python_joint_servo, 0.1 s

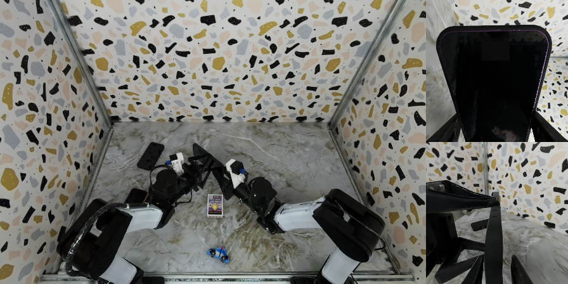R joints 46 100 36 63 1 1, 327 28 191, 71 70 -1, 70 -71 0, 31. L joints -27 88 28 58 17 -90, 348 68 207, 71 -70 -1, 2 0 100, 74. Camera -138 62 889, 65 -1 -76, 0 -100 1
right.servo_j([0.806, 1.737, 0.626, 1.091, 0.009, 0.010])
right.gripper.move(0.031)
left.servo_j([-0.474, 1.536, 0.493, 1.012, 0.304, -1.577])
left.gripper.move(0.074)

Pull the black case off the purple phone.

right.servo_j([0.808, 1.740, 0.629, 1.080, 0.010, 0.010])
right.gripper.move(0.029)
left.gripper.move(0.063)
